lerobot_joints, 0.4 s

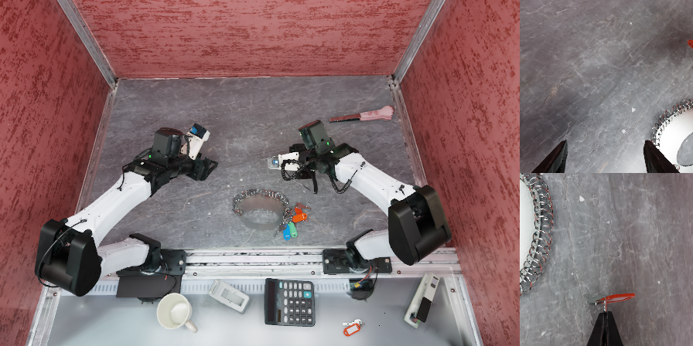R joints 29 78 48 -27 -14 -66, 277 -109 119, 37 46 -81, 90 5 44, 1. L joints -22 66 40 -21 15 2, 281 143 142, 52 -49 -70, -56 -81 15, 62. Camera -189 -20 968, 46 0 -89, -1 -100 -1
{"right_j1.pos": 28.9, "right_j2.pos": 77.7, "right_j3.pos": 48.4, "right_j4.pos": -26.8, "right_j5.pos": -13.7, "right_j6.pos": -65.9, "right_grip.pos": 1, "left_j1.pos": -22.2, "left_j2.pos": 65.7, "left_j3.pos": 40.1, "left_j4.pos": -20.6, "left_j5.pos": 14.7, "left_j6.pos": 2.4, "left_grip.pos": 68}

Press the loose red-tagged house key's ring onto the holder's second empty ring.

{"right_j1.pos": 31.4, "right_j2.pos": 65.5, "right_j3.pos": 39.2, "right_j4.pos": -29.6, "right_j5.pos": -4.3, "right_j6.pos": -75.5, "right_grip.pos": 0, "left_j1.pos": -36.1, "left_j2.pos": 71.3, "left_j3.pos": 45.8, "left_j4.pos": -24.1, "left_j5.pos": 9.8, "left_j6.pos": -5.2, "left_grip.pos": 32}
